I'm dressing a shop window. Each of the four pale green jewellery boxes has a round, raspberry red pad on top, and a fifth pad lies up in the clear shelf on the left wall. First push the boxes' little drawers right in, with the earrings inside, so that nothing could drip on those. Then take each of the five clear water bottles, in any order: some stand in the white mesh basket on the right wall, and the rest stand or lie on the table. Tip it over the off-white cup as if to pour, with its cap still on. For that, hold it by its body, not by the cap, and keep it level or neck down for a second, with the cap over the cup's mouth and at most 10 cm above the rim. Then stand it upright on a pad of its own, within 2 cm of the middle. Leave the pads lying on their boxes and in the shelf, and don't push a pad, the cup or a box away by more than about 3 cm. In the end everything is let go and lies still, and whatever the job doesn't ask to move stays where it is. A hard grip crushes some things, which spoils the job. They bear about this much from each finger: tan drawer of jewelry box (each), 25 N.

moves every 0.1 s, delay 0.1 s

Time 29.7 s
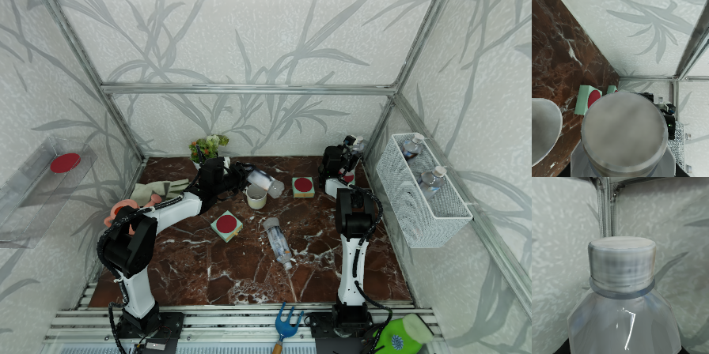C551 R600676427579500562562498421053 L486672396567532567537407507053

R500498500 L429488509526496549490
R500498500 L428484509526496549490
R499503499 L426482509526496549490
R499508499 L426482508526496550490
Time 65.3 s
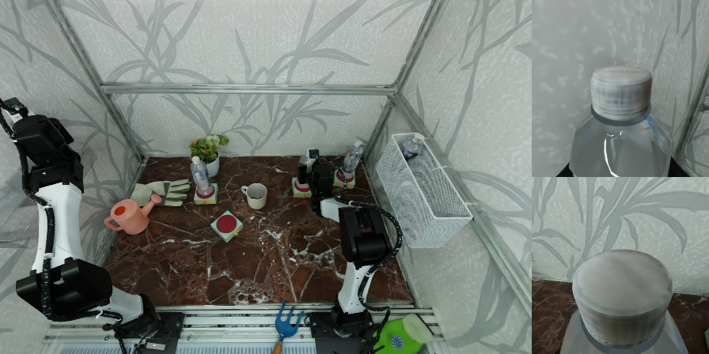C551 R545682415486519597599499515053 L344604376422500562562500578053

R500506500 L500503500
R500505500 L499503500
R500505499 L499503501
R500505499 L500503501
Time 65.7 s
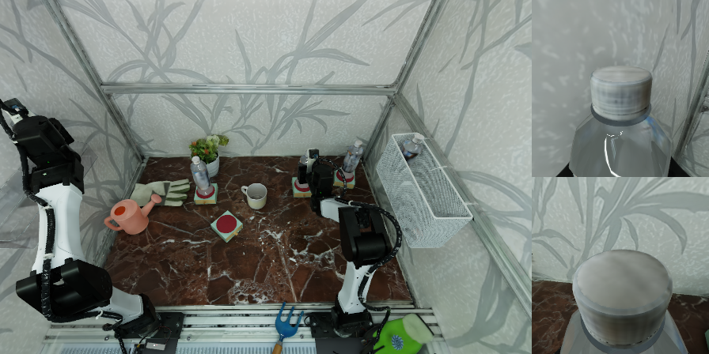C551 R545682415486519597599499515053 L344604376422499562562500578053

R500505499 L500503501
R500505499 L500503501
R500505499 L499502501
R500505499 L499503501
R500505499 L499502501
R500505499498500500540 L500502501499501499532
R500505499498500500540 L500502501499500499532
R500504499498500500536 L500502501499501499528
R500496501501500500506
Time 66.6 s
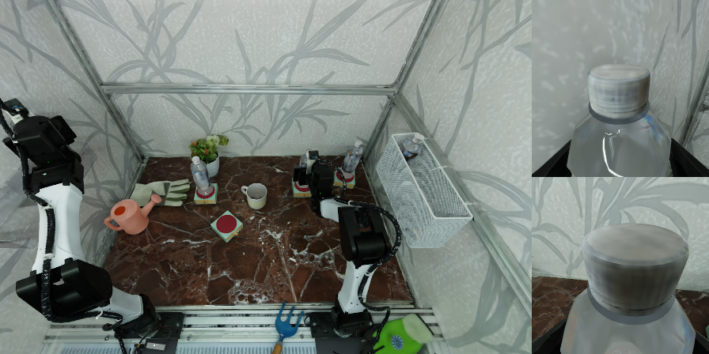C551 R545686415486523596599499515093 L344605376422500562562500578084

R500489502503500500500
R500488502504500501500
R500488502504500501500
R500488502504500500500 L500498500
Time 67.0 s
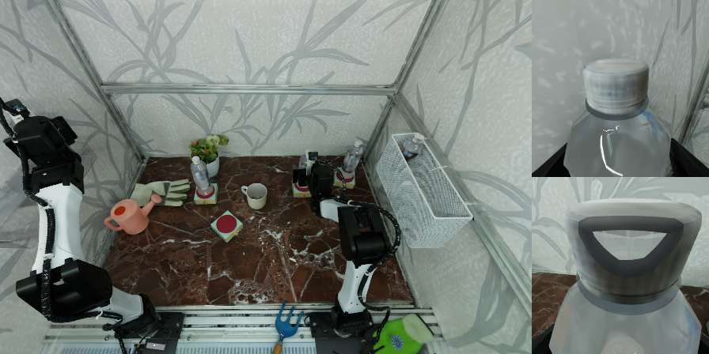C551 R545686415486524596599499515094 L344605376422501563563501578084

R500488502503500500500 L499498500
R500489502503500500500 L499498500
R500489502503500500500 L499498500
R500489502503500500500 L499498499
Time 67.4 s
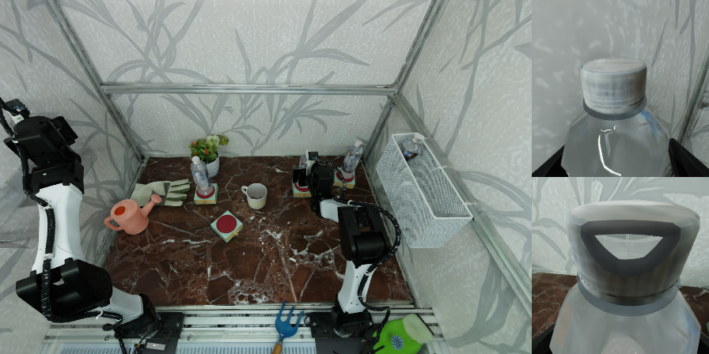C551 R545686415486523596599499515094 L345605376422501563563501578084

R500490501 L499498499
R500493501 L500498500
R500495500 L500498500
R500496500 L500498500
